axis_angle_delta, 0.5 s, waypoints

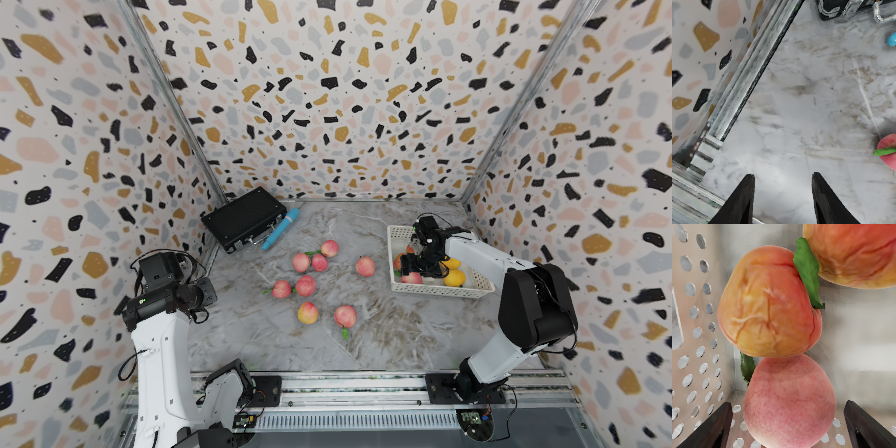R 324 -221 66, 9 9 -99, -1 -100 -9, 81. L 199 421 175, 42 24 -87, 50 -86 1, 40. Camera -57 65 790, 64 -2 -77, -1 -100 2

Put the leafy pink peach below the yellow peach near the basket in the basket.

right position: 1.1 4.6 8.2; rotation: -0.34 -0.35 -0.87 4.4; gripper: 8.7
left position: 0.0 0.0 0.0; rotation: -0.49 0.37 0.79 0.1; gripper: 4.0
